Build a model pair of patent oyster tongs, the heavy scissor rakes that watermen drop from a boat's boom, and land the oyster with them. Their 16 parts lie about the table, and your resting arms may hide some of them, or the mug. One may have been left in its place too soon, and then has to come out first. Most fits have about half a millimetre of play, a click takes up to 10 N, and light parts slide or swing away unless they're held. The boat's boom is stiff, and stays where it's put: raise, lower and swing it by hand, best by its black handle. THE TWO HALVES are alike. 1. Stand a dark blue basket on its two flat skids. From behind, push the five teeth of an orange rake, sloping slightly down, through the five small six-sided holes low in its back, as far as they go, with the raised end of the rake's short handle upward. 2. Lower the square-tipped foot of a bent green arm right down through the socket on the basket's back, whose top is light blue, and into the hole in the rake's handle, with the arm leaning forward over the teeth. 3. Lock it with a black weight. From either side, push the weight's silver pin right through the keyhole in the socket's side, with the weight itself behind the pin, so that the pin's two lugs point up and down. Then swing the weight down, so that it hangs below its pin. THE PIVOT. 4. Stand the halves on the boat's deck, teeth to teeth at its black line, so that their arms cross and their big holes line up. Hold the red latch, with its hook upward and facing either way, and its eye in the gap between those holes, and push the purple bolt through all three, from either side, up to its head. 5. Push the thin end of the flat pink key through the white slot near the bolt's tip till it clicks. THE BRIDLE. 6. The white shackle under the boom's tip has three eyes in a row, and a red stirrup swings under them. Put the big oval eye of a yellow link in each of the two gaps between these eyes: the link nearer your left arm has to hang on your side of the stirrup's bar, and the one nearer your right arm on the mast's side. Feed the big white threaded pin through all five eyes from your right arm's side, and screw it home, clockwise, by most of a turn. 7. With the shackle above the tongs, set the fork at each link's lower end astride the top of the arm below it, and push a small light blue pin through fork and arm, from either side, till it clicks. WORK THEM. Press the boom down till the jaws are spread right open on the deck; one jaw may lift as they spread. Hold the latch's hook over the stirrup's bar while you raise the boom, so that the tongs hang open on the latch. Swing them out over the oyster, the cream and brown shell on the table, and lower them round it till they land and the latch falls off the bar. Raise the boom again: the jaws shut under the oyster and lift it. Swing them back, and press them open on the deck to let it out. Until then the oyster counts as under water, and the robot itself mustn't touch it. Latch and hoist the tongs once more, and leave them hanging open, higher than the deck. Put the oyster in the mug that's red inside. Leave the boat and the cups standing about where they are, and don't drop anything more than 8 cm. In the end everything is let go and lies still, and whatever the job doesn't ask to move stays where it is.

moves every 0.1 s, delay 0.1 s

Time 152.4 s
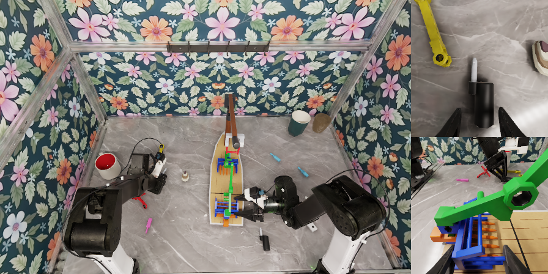C551 R527711340404527506506501600055 L453721373521583551591502460045

L505507505
L505505504
L504503502
L504502502
L504501501
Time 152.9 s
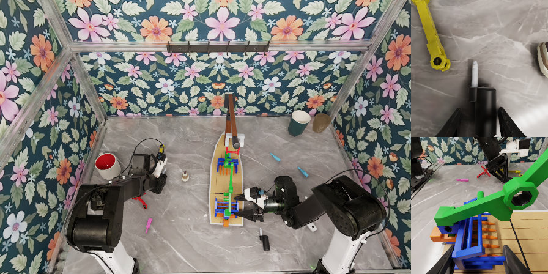C551 R527711340404527506506501600055 L453723374521583552591503459045

L504502500
L504502500
L503502499
L502503498
L500503498
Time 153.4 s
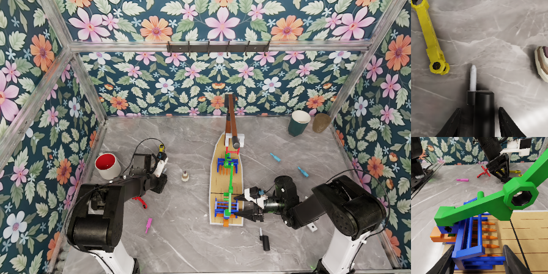C551 R527711340404527506506501600055 L454723375521582553591503459045

L500503497
L500502498
hold
hold
hold
L500500499500501500464
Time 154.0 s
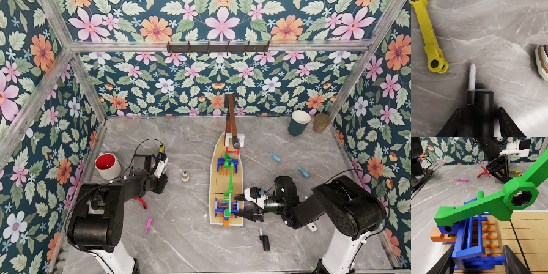C551 R527711340404527506506501600055 L454723374521582553591503459045

L500500500500501500464
L500500499500501500480
L500500500500501500489
L500500500500500500489
L500500500500500500489
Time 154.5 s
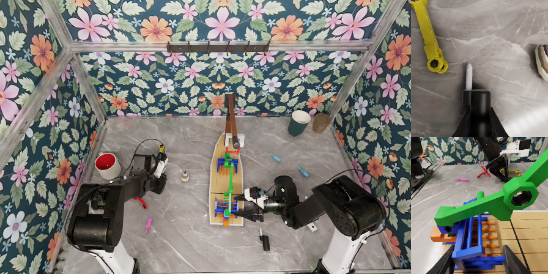C551 R527711340404527506506501600055 L454723374521582553591503459022

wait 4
R501499502 L500488500
R501497503 L500476500
R501497505 L501471499
R500497508 L501467501501501500490
R501497514 L504471503502504500490
R502497521499500500490 L507477501502506500490
R503497520 L515482493501512501490
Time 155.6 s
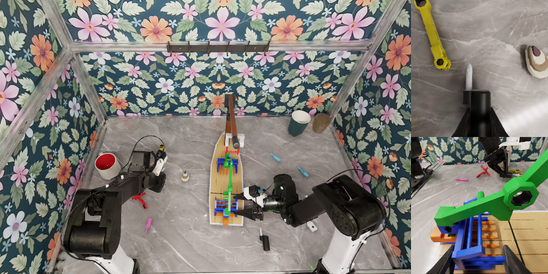C551 R527710342404527505506502600055 L454718373521584550591502459022

R502498515 L523482488501518501490
R501500506 L530480485502524501490
R500501503500497502490 L532480482502527500490
R500501502 L532480480502528500490
R500501502 L533480479501529499490
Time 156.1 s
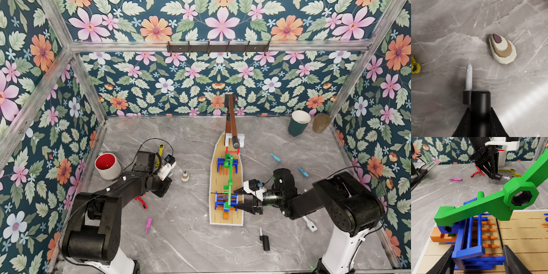C551 R527710347404527506507502600055 L462718366529586541580502440022

L533480478502530499490
L534479477502530498490
L533479475502530497490
L533479475502530496490
L533478474503530496490
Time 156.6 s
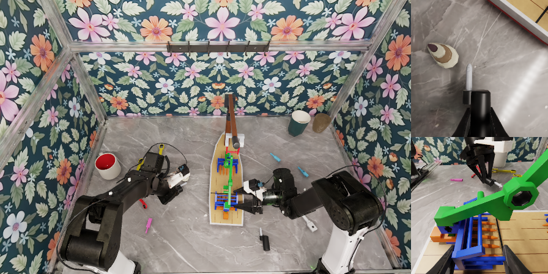C551 R527711347404527505506502600055 L472716357539588528557501418022

L533478473503530495490
L532478472502529494490
L531478472502528493490
L528478473502526493490
L527479474502525493490
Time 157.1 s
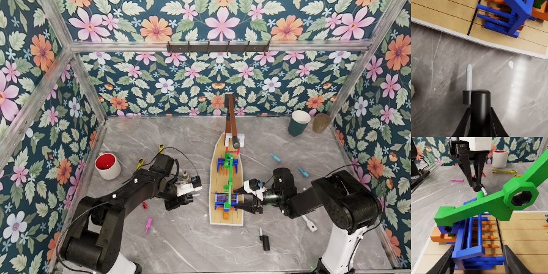C551 R527711347404526504505502600055 L484714346549587510522499403022

L523479478502521492490
L521479481502518492490
L518481485502514493490
L516481488502512493490
L517483493502508494490
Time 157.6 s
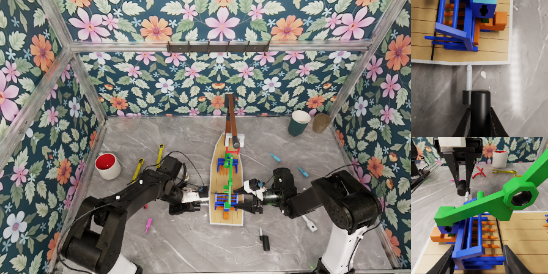C551 R527711347404526504505502600055 L490712339553585499500499400022

L519484496501505494490
L522486497501503495490
L522488499501502495490
L520489501500500495490
L517491503500499496490
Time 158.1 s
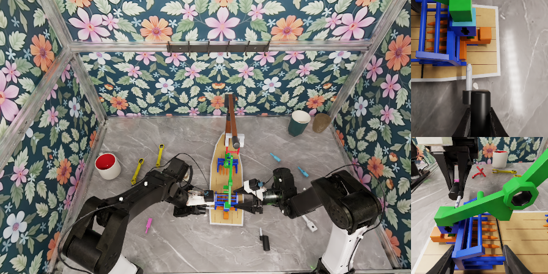C551 R527711347404526504505502600055 L495711336555584496493500400022

L516492503500499496490
L516493503500499497490
L515493503500499497490
L515493504
L512493504
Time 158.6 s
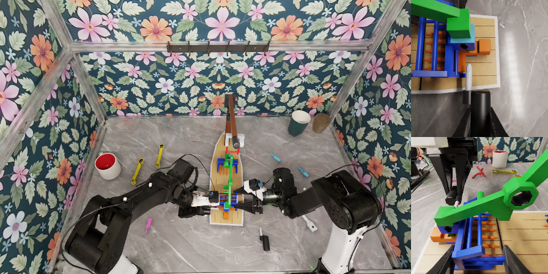C551 R527711347404526504505502600055 L499712335556583496493499400022

L509492505
L506491505
L505492505
L505492504
L505492505
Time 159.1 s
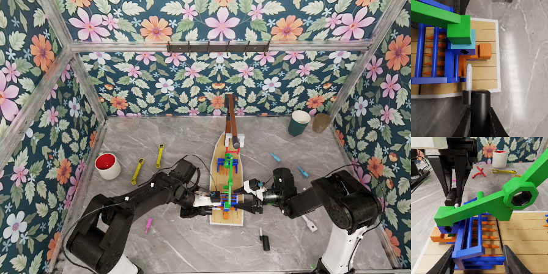C551 R527711347404526504505502600055 L501712335556583496494499400022

L505493503
L503495501
L501498499
L501499498
hold
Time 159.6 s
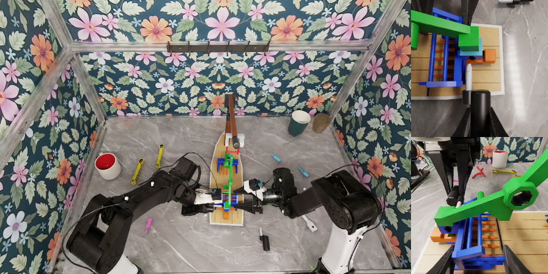C551 R527711347404526504505502600055 L502710337557582497495501400022

hold
L502498497
L503496497498500500490
L503496497
L502497498
L500499498
L500500498
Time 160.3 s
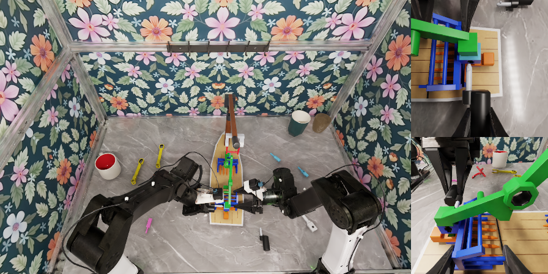C551 R527711347404526504505502600055 L503709336557582497495499400022

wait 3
L502500499
L503500499
L504500499
L505500500
L506500501
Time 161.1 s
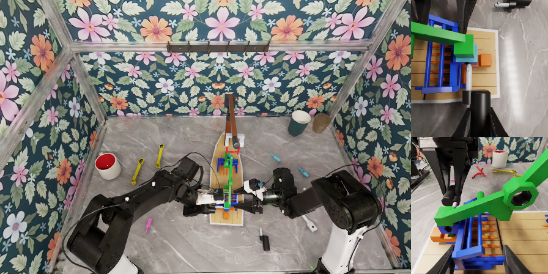C551 R527711347404526504505502600055 L503709335557582495495498400022

L506499502
L507500502
L508500502
L509500501
L509500501
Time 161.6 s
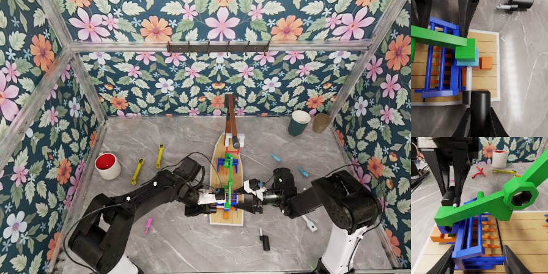C551 R527711347404526504505502600055 L505709336556582496496498400022

L507499500
L505500500
L503500500
L503500500
L503500500
L503500500
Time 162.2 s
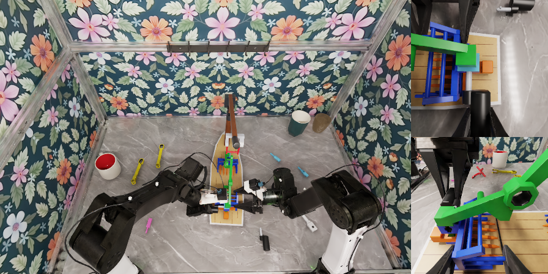C551 R527711347404526504505502600055 L506709336556582496496498400022

hold
hold
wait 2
L502500500
L505500500
L507500500
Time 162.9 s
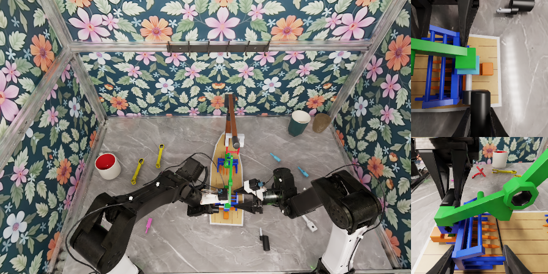C551 R527711347404526504505502600055 L507709336557582496495499400022

L508500500
L507500500
L507500500
L507500500
L508500500
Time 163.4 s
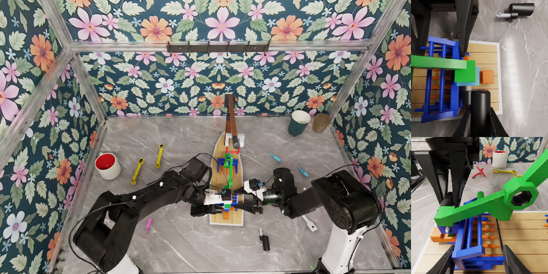C551 R527711347404526504505502600055 L510709336557582496494499400022

L505500500
L503500500
L502500500
hold
hold
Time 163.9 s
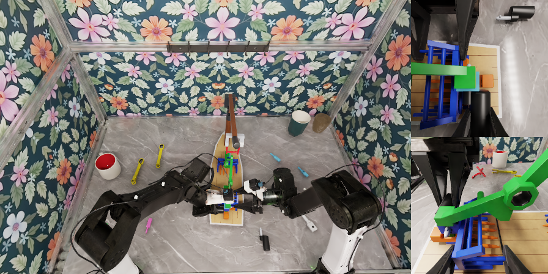C551 R527711347404526504505502600055 L511709336557582496495498400022

L502500501
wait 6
L502500500499500499490
L502501500504500498490
L501501501509500498490
L501502500509501498490
L500501499507500499490
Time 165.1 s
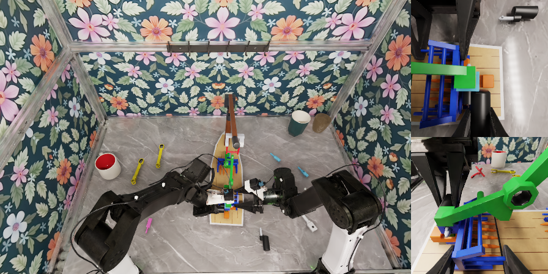C551 R528711348404526505506502600055 L511709336557582499495502400022

L500501499504500499490
L500501499503500499490
hold
hold
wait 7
R500500499499500500514 L500500499502500499514
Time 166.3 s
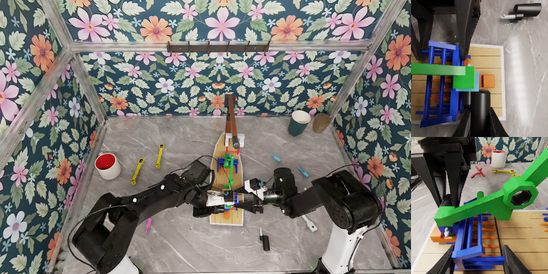C551 R528711348404526505506502600055 L511710336557582501495504400022

R500500499499500500512 L500501499502500499512
R500500500500500500509 L499501499502500499509
L492503500
R502499500 L490502500
R502499500 L491501499
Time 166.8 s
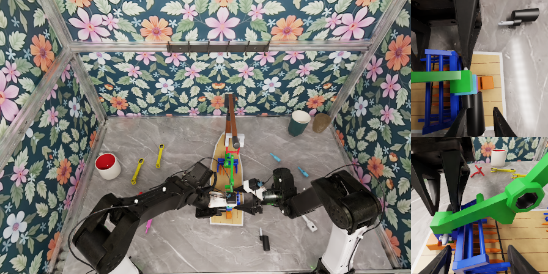C551 R527711348404527505506503600066 L514709336559580502493508401033

R502499500 L492501499
L494501499
R510496498 L490493499
R518494498 L486487499
R523493497 L485482499
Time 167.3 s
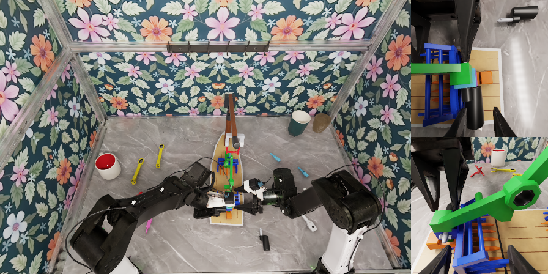C551 R527711348404527505506503600066 L512709335558581502494507400033

R516491495 L491485500
R512491492501497501500 L495486500
R510493491500497501500 L497487501501503499500
R512493493 L497484503502503498500
R512492494 L499483504503503498500
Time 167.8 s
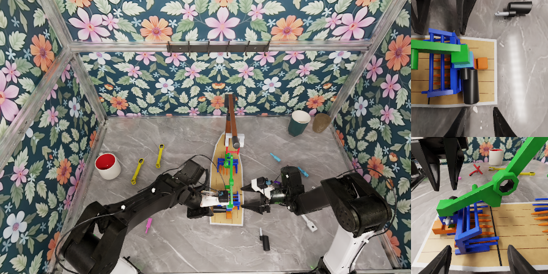C551 R534710348404527506507503600066 L506706334556583501496504400033

R510492493 L500483504503503498500
R509492494 L500483504503503498500
R509492494502497501500 L499484504502502498500
R507492495 L500485504502502498500
R504491497502498501500 L503488504502502498500
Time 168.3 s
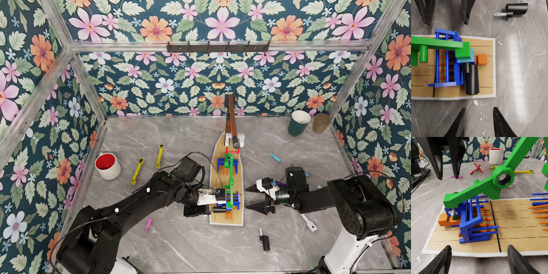C551 R539710347404528506507504600066 L504702334556583501496504400033

R501490499502498502500 L504490504503503497500
R500490500502498502500 L505491504503503497500
R500490500503499502500 L505491504503502497500
R500490501503499502500 L505492504503502498500
R500491501503499501500 L505493504503502498500
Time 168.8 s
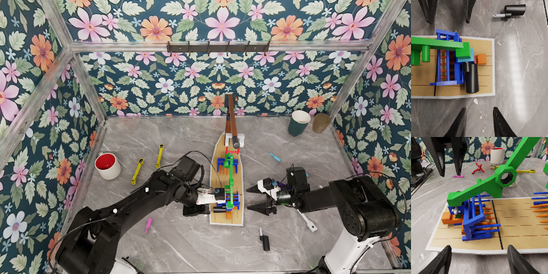C551 R539709347404528505506504600066 L504701334557582501495504400033

R500495500 L504494504502501498500
R500498500 L502497502
hold
hold
hold
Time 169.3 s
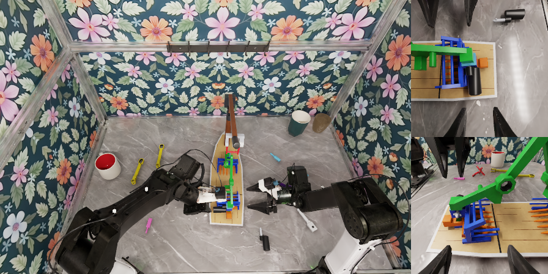C551 R539707347404527504505502600066 L505700335558581501494506400033

R499500497494501497500 L496500515499500495500
R498499494490503495500 L491500529498500491500
R498499493486504493500 L488502539497500488500
R498501492484505490500 L492508539495502486500
R496505490481505488500 L497509536495504484500
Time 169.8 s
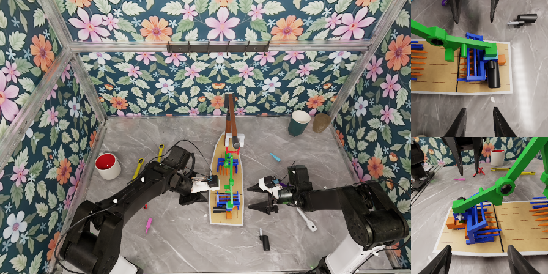C551 R539705346404529504507508599066 L501698345565576503498506400033

R496507489480506487500 L501507535495504484500
R498509488480507487500 L505507536496504483540
R499510488479508486500 L508507537496504482540
R499510489480508486500 L509509536496504483528
R499508489481508486500 L512511536496504483508
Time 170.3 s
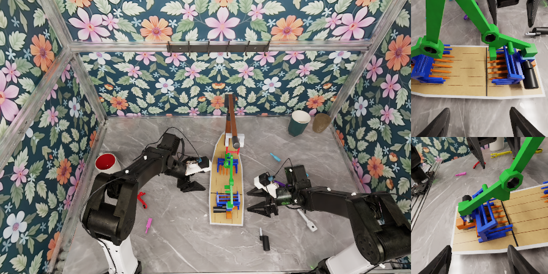C551 R538705342409541502514526596066 L500700362578562500498503400073

R500508488482508485500 L515512535496504483500
R501508488482509485500 L516512533496503483500
R501508488483509484500 L519514532496503483500
R502509488483510484500 L521515532496502484500
R503509489484510484500 L522516533495502484500
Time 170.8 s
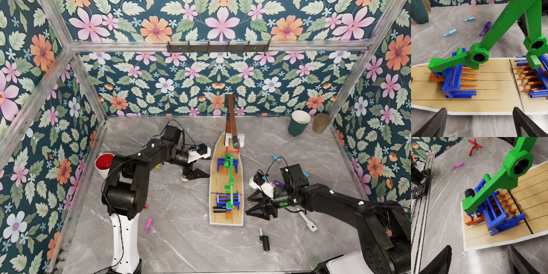C551 R537705337415553500525540588066 L506703378589546497495504400079

R504509487483512482500 L516513520495502489500
R505509485483514480500 L510510507495501493500
R506509483483516478500 L505507498495501497500
R508509483483517476500 L503507497495501498500
R510510484485519475500 L502509496494501499500
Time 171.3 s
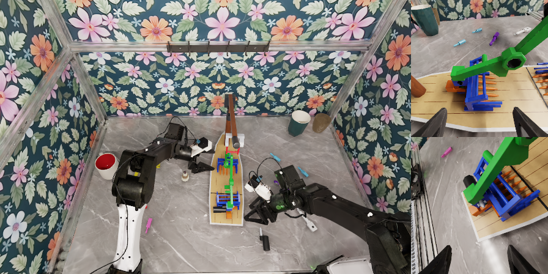C551 R538706331427568497542549576066 L510705386593536497494505400079

R512511484486520475500 L502510496494500499500
R514512483489522474493 L502512495494500500500
R516511484491523474493 L500512496495500501500
R516510486495524474483 L500509496497500501500
R518510488498525474486 L499506497
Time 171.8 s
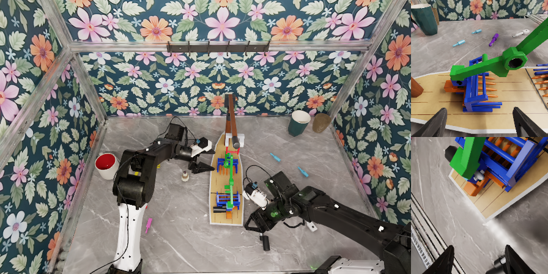C551 R540708323447585497567544559057 L510706386594535495494502400079

R519509490501527475492 L499503497
R520509491504528476500 L500502498
R521508493509528478500 L500502498
R522507494512528479500 L500500499
R524508495516529481500
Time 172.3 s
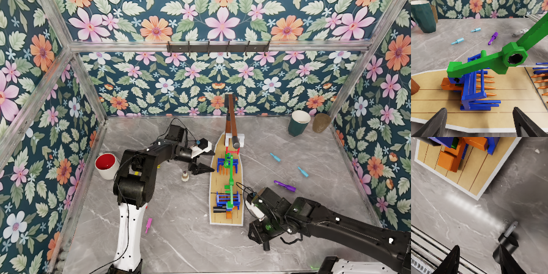C551 R543710315470595507588525541047 L510707386594535495494500400079

R526511495518529482500
R527512496522528485500
R526510499524527488500
R522505505521522492500
R519502508522520495500
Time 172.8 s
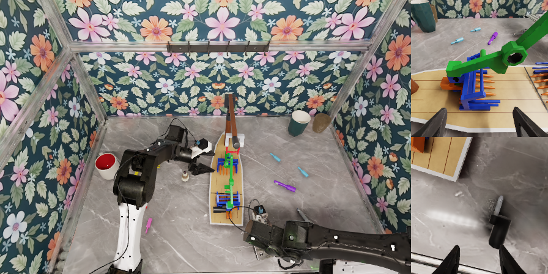C551 R548714308489595528597504522047 L510707385594535495494500400079

R517502508522518497500
R516504504522515497500
R516503507519513497500
R515502508519512498500
R514502508520511499500
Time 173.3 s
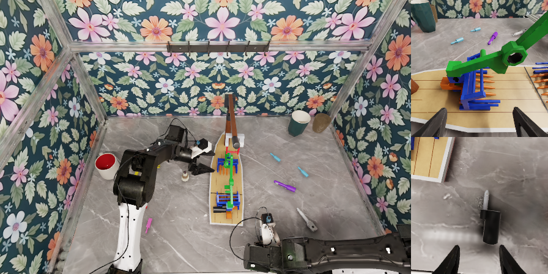C551 R550715306495590544600502508047 L510707385594535495494500400079

R514503505521509499500
R514502506521509499500
R512499509517507499500
R510497512514506499500
R510496512512504499500
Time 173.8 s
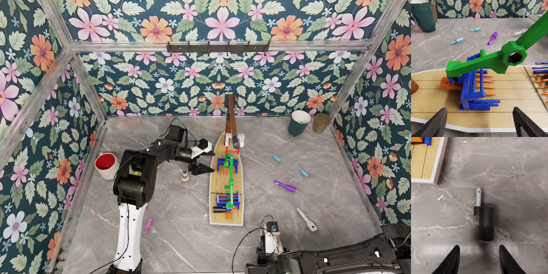C551 R552716304497584555600502501047 L510707385594535495494500400079

R509497511510502497500
R509497510510501497500
R508497509509501496500
R508498508508500496500
R506497506506500497500
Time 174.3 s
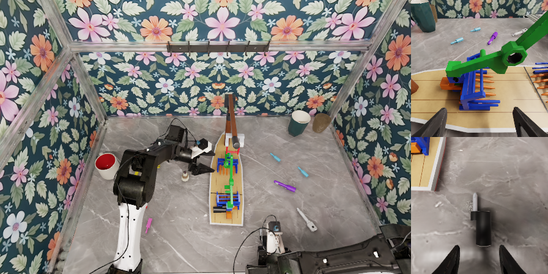C551 R553716306499581559600503498047 L510707385594535495494500400079

R504497505504500499500
R501498503
hold
hold
hold
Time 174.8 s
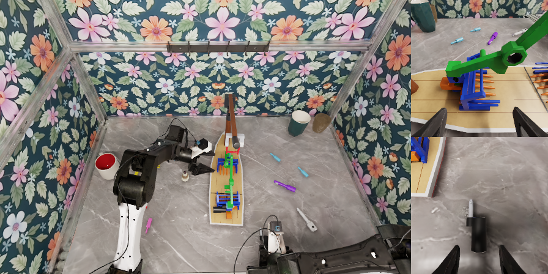C551 R554715308501578563600501498047 L510707385594535495494500400079

hold
R499506502 L506505500
R499511505 L511509500
R498513506 L514512500501500500500
R496510505 L511510501
R494509505 L508512503
